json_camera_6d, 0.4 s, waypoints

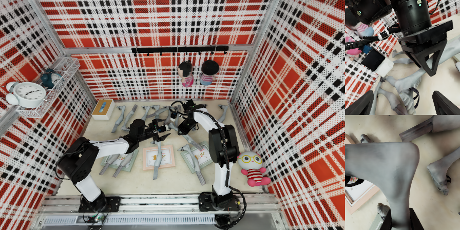R 50 110 913, -41 56 73, 55 -49 68, 22. L -38 72 861, 82 -24 52, 31 95 -4, 79. Camera 876, -2 -64 -77
{"right": {"position": [0.050, 0.110, 0.913], "rotation": [-0.732, -0.673, 0.105, 0.547, -0.489, 0.680], "gripper": 0.022}, "left": {"position": [-0.038, 0.072, 0.861], "rotation": [0.484, -0.199, -0.852, 0.312, 0.949, -0.044], "gripper": 0.079}}

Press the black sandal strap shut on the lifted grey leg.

{"right": {"position": [0.050, 0.110, 0.913], "rotation": [-0.733, -0.672, 0.106, 0.547, -0.489, 0.679], "gripper": 0.003}, "left": {"position": [-0.021, 0.080, 0.896], "rotation": [0.546, -0.244, -0.801, 0.304, 0.949, -0.082], "gripper": 0.080}}
